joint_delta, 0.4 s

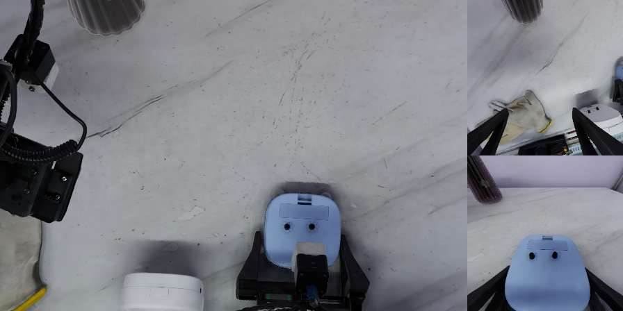R joints 81 104 29 7 68 67, 188 -76 20, 93 0 -36, 0 -100 0, 94. L joints -19 77 66 -64 0 1, 259 213 150, 24 -8 -97, -34 -94 0, 94. Camera 154 0 753, 19 1 -98, 4 -100 0

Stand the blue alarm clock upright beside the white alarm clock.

R500500500500501500499 L500497500496501498501
